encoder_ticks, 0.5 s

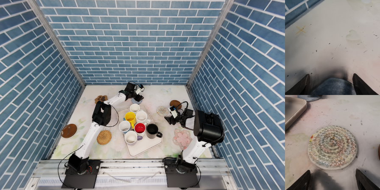R joints -17 107 34 22 -45 -41, 364 -296 15, 63 55 -55, 65 -76 -1, 73. L joints -26 158 135 -22 18 17, 578 -49 24, 46 -58 -68, -78 -62 0, 73. Camera -56 -60 801, 64 -1 -77, -1 -100 1
1856,3263,2432,2298,1533,1584,73,1756,3847,3580,1801,2258,2242,73

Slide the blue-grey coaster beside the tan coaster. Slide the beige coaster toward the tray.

1887,3323,2456,2354,1560,1627,73,1751,3882,3598,1802,2237,2236,73
